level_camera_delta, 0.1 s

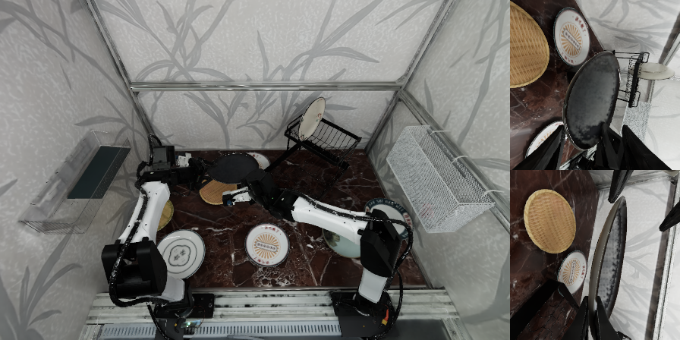R -42 658 488, -48 46 75, -19 -89 42, 7. L -161 628 508, 67 50 55, 41 -86 30, 60. Camera 883, 0 77 64, 100 0 0

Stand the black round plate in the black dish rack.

R499490501502501503494 L497502500498498500499
